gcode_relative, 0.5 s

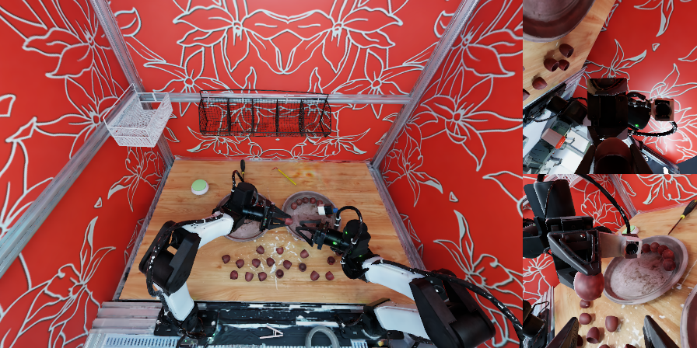R 273 -84 166, 44 89 -11, 72 -42 -56, 51. L 289 -30 184, -12 -97 -19, 51 -22 83, 29. Camera -92 60 861, 66 0 -75, 1 -100 1

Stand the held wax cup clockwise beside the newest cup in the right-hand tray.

T1 G91 G1 X-0.3 Y0.5 Z-0.6 A0.1 B0.2 C0.0 S52.4
T2 G91 G1 X0.5 Y0.0 Z-0.2 A-0.1 B0.2 C0.1 S23.1
